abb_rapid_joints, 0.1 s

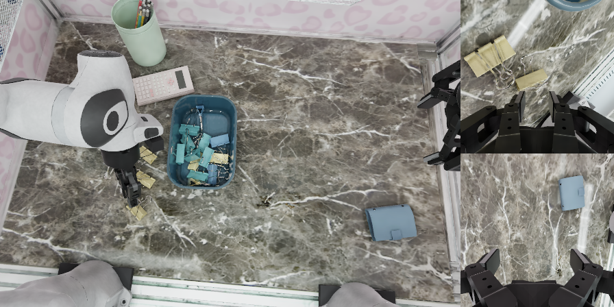R joints 1 -40 -1 -153 0 113 44, 335 -305 313, 1 1 -100, -100 -2 -1, 85. L joints 9 6 -19 -155 -6 122 0, 224 238 66, -62 0 -78, -62 -62 49, 30. Camera 147 -3 754, 28 2 -96, 8 -100 0
T_ROB_R: MoveAbsJ [0.8,-40.3,-0.7,-153.0,0.1,113.2,44.0], vmax, fine, tool0;
T_ROB_R: g_MoveTo 84.9;
T_ROB_L: MoveAbsJ [8.9,5.8,-19.2,-154.8,-5.7,122.0,0.5], vmax, fine, tool0;
T_ROB_L: g_MoveTo 30.0;

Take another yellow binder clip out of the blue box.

T_ROB_L: MoveAbsJ [8.2,-1.2,-20.0,-153.4,-8.5,115.7,-0.7], vmax, fine, tool0;
T_ROB_L: g_MoveTo 60.0;
